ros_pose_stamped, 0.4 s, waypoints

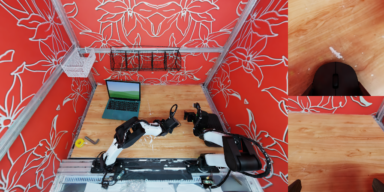R 357 -304 94, 90 -5 -42, -3 -100 6, 96. L 292 -126 16, 60 -34 -72, -50 -86 -1, 58. Camera -137 67 870, 65 0 -76, 0 -100 0
right_pose: {position: {x: 0.3572, y: -0.3035, z: 0.0943}, orientation: {x: 0.844, y: 0.003, z: 0.535, w: 0.034}}
right_gripper: {position: 0.0958}
left_pose: {position: {x: 0.2924, y: -0.1256, z: 0.0158}, orientation: {x: 0.896, y: -0.245, z: 0.360, w: 0.092}}
left_gripper: {position: 0.0583}

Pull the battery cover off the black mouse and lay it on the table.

right_pose: {position: {x: 0.3500, y: -0.2647, z: 0.1072}, orientation: {x: 0.789, y: 0.134, z: 0.596, w: 0.067}}
right_gripper: {position: 0.0656}
left_pose: {position: {x: 0.2927, y: -0.1219, z: 0.0516}, orientation: {x: 0.897, y: -0.241, z: 0.357, w: 0.101}}
left_gripper: {position: 0.0170}
